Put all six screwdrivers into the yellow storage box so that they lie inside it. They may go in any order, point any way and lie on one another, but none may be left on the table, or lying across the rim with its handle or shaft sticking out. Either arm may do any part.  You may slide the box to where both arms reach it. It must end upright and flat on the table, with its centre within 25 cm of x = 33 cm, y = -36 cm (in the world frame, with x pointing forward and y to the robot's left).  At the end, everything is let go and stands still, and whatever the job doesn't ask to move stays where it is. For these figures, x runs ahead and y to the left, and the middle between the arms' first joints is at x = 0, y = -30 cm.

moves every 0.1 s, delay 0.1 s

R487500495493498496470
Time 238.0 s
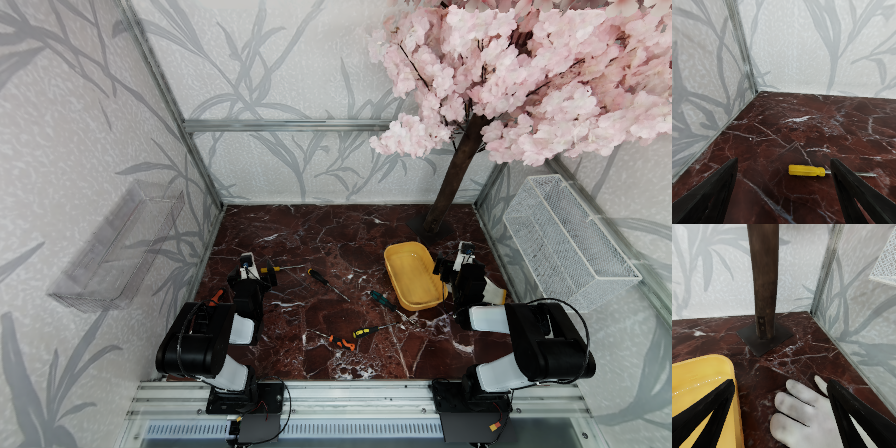C551 R602697373523529593597496477094 L433698367479521595598504521095

R473500489486497492470
R462498485480495489484
R462496484478495486500
R468504481474496485500
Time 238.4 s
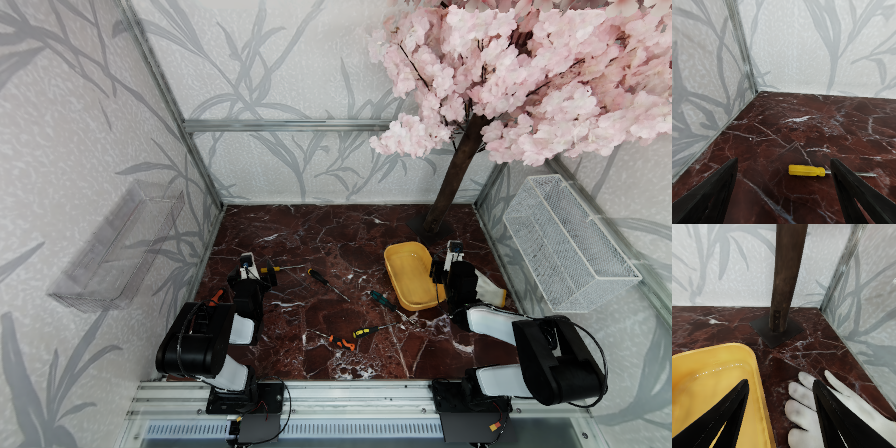C551 R589694371517538591598488486065 L433698367479521595598504521095

R470513476471497483500
R471515473470496483500
R471511472471495483500
R473509472472494485500
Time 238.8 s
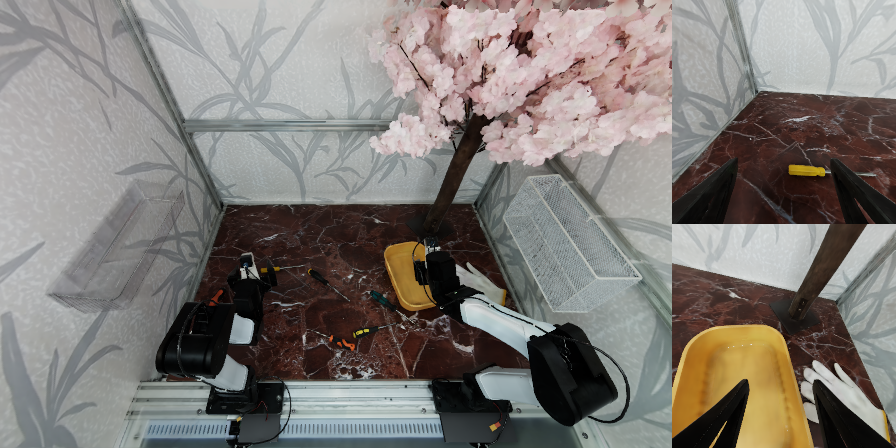C551 R575694367515557581596473500065 L433698367479521595598504521095

R473510472472493485500
R473512471471492485500
R472511471472491485500
R471509471472490487500
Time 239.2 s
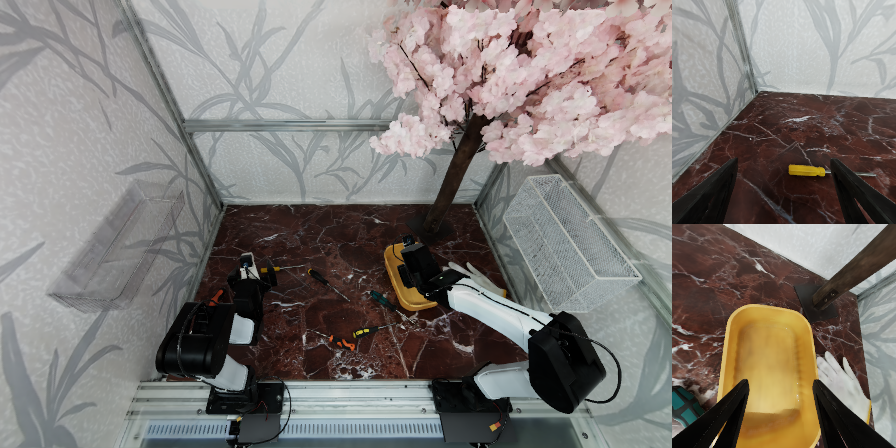C551 R563695362514573566592465519065 L433698367479521595598504521095

R470509470473489488500
R469510469473488489500
R468511468473487490500
R469514468472486491500
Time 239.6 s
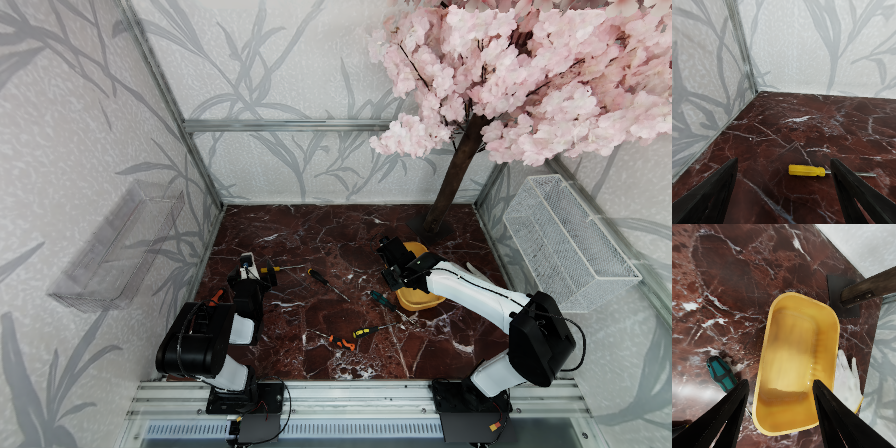C551 R550696357514585550584463539065 L433698367479521595598504521095

R469516469473485492500
R482513474479489494500
R487517475480489495500
R489517478482489495500
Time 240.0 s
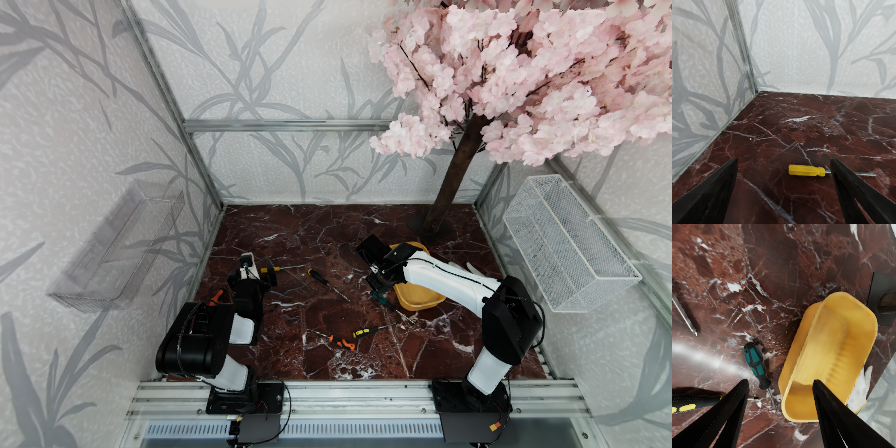C551 R540700352512593535578470555065 L433698367479521595598504521095

R487518481482488496500
R490514484487490497500
R495513486488491497500
R498511488489492497500
